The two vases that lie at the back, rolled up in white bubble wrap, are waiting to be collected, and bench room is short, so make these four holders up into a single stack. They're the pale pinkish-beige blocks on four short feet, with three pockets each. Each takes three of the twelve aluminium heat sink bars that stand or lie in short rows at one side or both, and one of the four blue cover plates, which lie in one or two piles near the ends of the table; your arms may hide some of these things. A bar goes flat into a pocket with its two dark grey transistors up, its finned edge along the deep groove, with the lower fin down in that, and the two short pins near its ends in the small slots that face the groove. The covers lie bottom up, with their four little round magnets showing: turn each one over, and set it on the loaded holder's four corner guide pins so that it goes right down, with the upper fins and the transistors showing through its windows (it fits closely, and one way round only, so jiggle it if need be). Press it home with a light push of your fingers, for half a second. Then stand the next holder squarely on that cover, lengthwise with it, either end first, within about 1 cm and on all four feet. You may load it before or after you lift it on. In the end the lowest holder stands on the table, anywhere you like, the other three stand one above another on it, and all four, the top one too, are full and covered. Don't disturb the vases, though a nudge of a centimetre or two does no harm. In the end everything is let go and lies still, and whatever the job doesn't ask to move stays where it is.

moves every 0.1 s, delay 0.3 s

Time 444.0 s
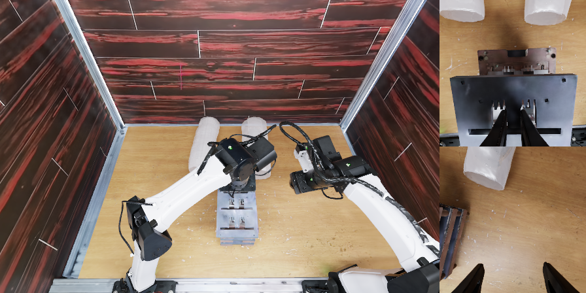C551 R569672351489590542597501525062 L515664343503595530600498497012

R500498502 L498511508498498506490
L497509508497498506490
L492508504497498506490
L489507501497498506490
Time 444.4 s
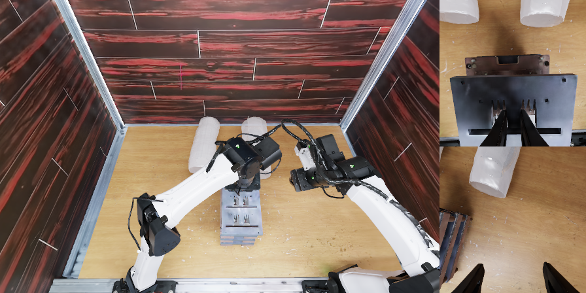C551 R569669353487588546597501526062 L518667346502595530600499497012

L487506498497499507490
L487506497497499506490
L487505498497499506490
L488506498497499506490
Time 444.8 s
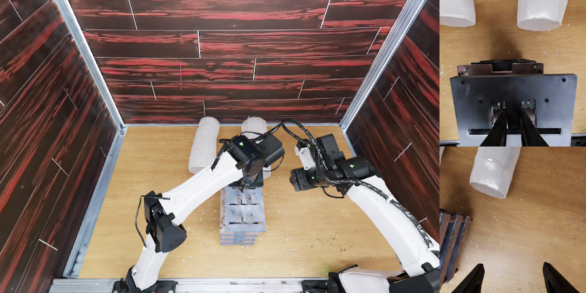C551 R569669353487587547597501526062 L520668348502595530600499498012

L489505498498499506490
L492505499498499504490
L496503500
L498502500
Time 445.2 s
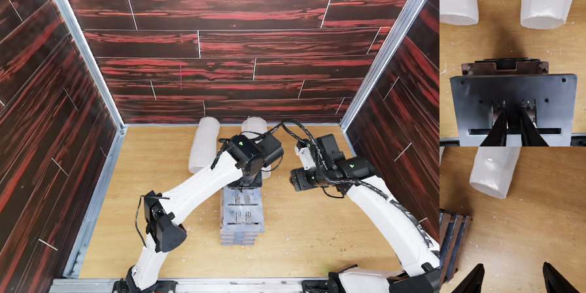C551 R569669353487587547597501526062 L519668347499596529600501499012

hold
hold
hold
hold
